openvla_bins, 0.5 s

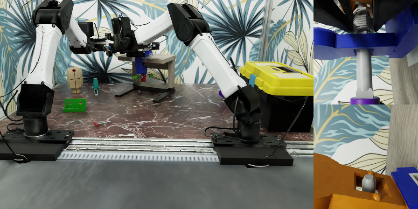R -63 -267 1129, 41 -21 89, -4 97 24, 23. L -145 -281 1172, 94 -11 33, 0 95 33, 26. Camera 354, 0 -95 -32

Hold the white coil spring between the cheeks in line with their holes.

129 128 128 128 130 127 102 131 128 127 128 129 129 0
